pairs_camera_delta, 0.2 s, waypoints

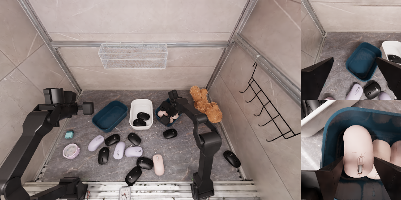R 121 112 881, -21 39 89, 61 -66 44, 54. L -366 30 655, 0 -15 99, 100 -1 0, 86. Camera 803, 0 -65 -76

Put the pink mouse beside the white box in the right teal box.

R: position x=+0 y=-1 z=-1 grip=+17 | L: position x=+0 y=+0 z=+0 rotation rx=+0.1 ry=+0.0 rz=+0.0
